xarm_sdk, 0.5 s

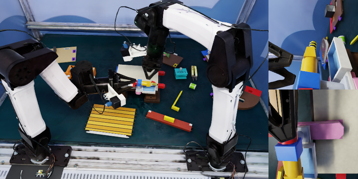R 265 -69 170, -6 13 -99, 99 -12 -8, 38. L 239 -7 140, 19 -98 -4, -10 2 -99, 17. Camera -296 -34 686, 67 3 -74, 4 -100 0
right.set_servo_cartesian([264.6, -69.4, 170.4, -175.7, -7.2, 82.8])
right.set_gripper_position(337)
left.set_servo_cartesian([239.3, -6.6, 139.5, -92.0, -5.7, -168.8])
left.set_gripper_position(146)

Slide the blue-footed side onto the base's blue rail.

right.set_servo_cartesian([249.9, -118.2, 187.4, -173.6, -1.7, 82.0])
right.set_gripper_position(344)
left.set_servo_cartesian([239.4, -5.9, 140.0, -91.9, -5.8, -169.6])
left.set_gripper_position(0)
